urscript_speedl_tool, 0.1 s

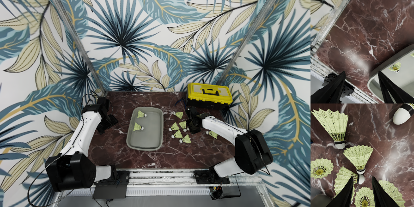R 284 738 350, 12 96 26, 34 20 -92, 41. L -289 639 302, -11 99 12, 71 0 70, 73. Camera 798, 1 78 62, 100 -2 0

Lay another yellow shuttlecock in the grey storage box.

speedl(in_tool([-0.004, 0.014, 0.076, -0.01, 0.02, 0.04]), a=5) # right
rq_move(141) # right
speedl(in_tool([0.000, 0.000, 0.000, 0.00, 0.00, 0.00]), a=5) # left
rq_move(56) # left
